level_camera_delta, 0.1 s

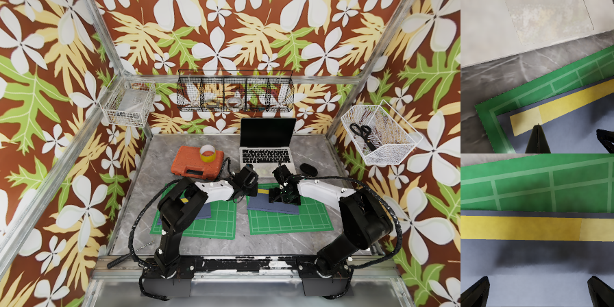R 252 848 396, 3 98 20, 100 -1 -9, 94. L 118 838 452, 49 77 41, 86 -38 -34, 0. Camera 878, 0 78 63, 100 -1 0

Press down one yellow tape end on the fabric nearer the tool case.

R497493503502499500500 L500495502502499499500
